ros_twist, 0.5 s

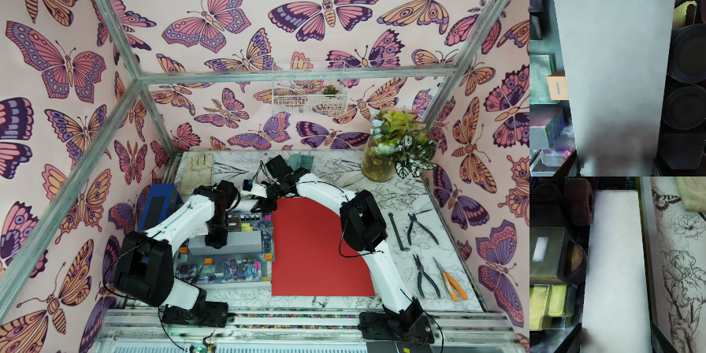R 357 152 89, -9 73 -68, 99 11 0, 50. L 212 258 90, -1 11 -99, 99 12 0, 49. Camera -154 45 885, 63 7 -77, 7 -100 -4

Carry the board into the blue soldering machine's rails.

right_twist: {linear: {x: -0.002, y: 0.001, z: 0.002}, angular: {x: 0.01, y: 0.02, z: 0.00}}
right_gripper: {position: 0.080}
left_twist: {linear: {x: 0.000, y: 0.000, z: 0.000}, angular: {x: 0.00, y: 0.00, z: 0.00}}
left_gripper: {position: 0.005}
